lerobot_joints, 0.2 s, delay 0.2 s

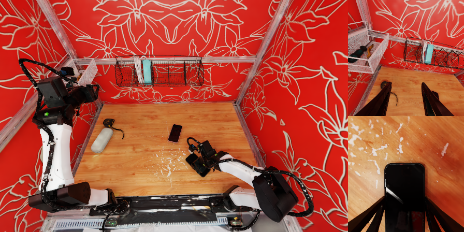R joints 30 72 30 -25 -5 -10, 213 -164 21, 30 27 -92, 66 -75 -1, 74. L joints 14 80 103 -41 18 -5, 398 351 452, 95 -9 -29, -3 -98 20, 58. Camera -131 -14 866, 65 -1 -76, -2 -100 0
{"right_j1.pos": 29.8, "right_j2.pos": 72.3, "right_j3.pos": 29.6, "right_j4.pos": -24.5, "right_j5.pos": -5.0, "right_j6.pos": -10.4, "right_grip.pos": 79, "left_j1.pos": 14.0, "left_j2.pos": 80.4, "left_j3.pos": 103.0, "left_j4.pos": -41.1, "left_j5.pos": 18.1, "left_j6.pos": -5.3, "left_grip.pos": 62}

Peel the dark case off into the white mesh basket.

{"right_j1.pos": 26.9, "right_j2.pos": 68.2, "right_j3.pos": 38.7, "right_j4.pos": -34.3, "right_j5.pos": -13.4, "right_j6.pos": -7.9, "right_grip.pos": 35, "left_j1.pos": 11.4, "left_j2.pos": 74.9, "left_j3.pos": 88.2, "left_j4.pos": -34.3, "left_j5.pos": 30.6, "left_j6.pos": -18.1, "left_grip.pos": 70}
